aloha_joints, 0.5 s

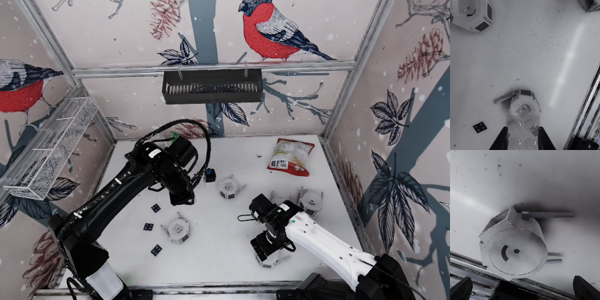R joints 38 71 48 -67 1 8, 150 -197 97, 0 -1 -100, 48 -88 1, 94. L joints -37 100 106 -85 10 35, 260 74 236, 5 -23 -97, -96 -29 2, 28. Camera -97 -62 895, 65 2 -76, 0 -100 -3
[-0.638, 1.744, 1.853, -1.488, 0.168, 0.613, 0.29, 0.656, 1.238, 0.845, -1.175, 0.017, 0.139, 0.99]

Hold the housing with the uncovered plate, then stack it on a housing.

[-0.611, 1.710, 1.897, -1.521, 0.199, 0.664, 0.23, 0.692, 1.247, 0.805, -1.127, 0.017, 0.209, 1.00]
